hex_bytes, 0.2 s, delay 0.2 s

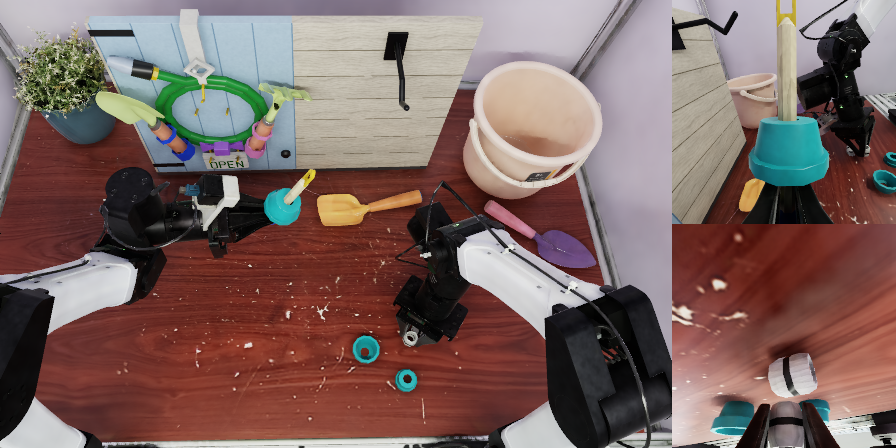R 172 826 208, -18 94 -29, 83 -2 -56, 22. L -57 657 340, 99 2 16, 15 12 -98, 11. Camera 861, 5 90 44, 100 -5 0

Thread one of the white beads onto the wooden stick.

6F87995C48FA8638F6FFF7D18698DD77781381AFFF
